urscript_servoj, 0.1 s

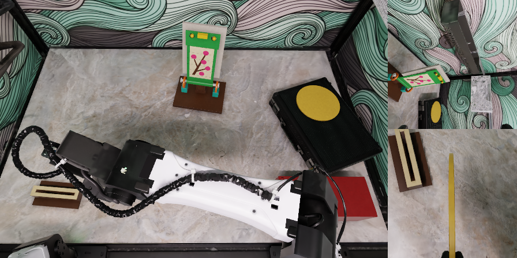R joints 72 119 109 -45 7 -3, 184 201 182, 29 51 -81, 94 -32 13, 4. L joints 16 69 92 -46 45 -58, 321 270 453, 82 -51 -26, 8 -35 93, 73. Camera 11 -5 708, 47 -1 -88, 0 -100 1
servoj([1.2594, 2.0714, 1.9060, -0.7826, 0.1148, -0.0488]) # right
rq_move(245) # right
servoj([0.2848, 1.1996, 1.5975, -0.7973, 0.7918, -1.0200]) # left
rq_move(59) # left

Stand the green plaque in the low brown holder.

servoj([1.2734, 2.1956, 2.0033, -0.5947, -0.0220, -0.0949]) # right
rq_move(255) # right
rq_move(57) # left
